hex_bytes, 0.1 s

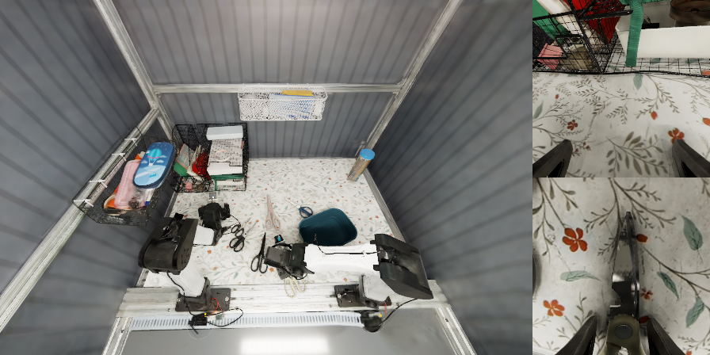R 76 784 159, -6 98 16, 93 0 38, 45. L -273 765 436, -28 47 83, 96 17 23, 90. Camera 798, -1 77 63, 100 1 0

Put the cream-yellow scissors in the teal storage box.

8097FB7FF7FA8127F87D6800800800800800800000
